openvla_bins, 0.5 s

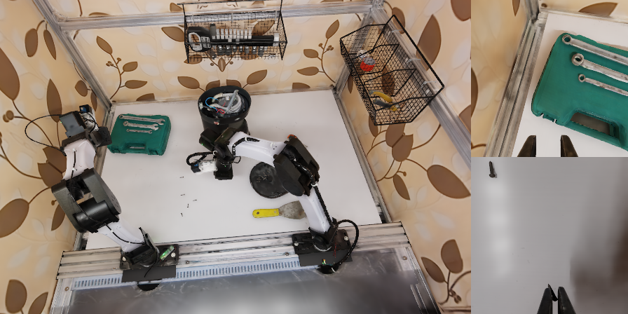R -60 79 1004, -17 57 81, -10 -82 56, 5. L -507 -82 975, -17 -21 96, 97 -23 13, 19. Camera 956, -2 -52 -86

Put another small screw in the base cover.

185 130 126 127 133 128 0 128 128 128 128 128 128 51
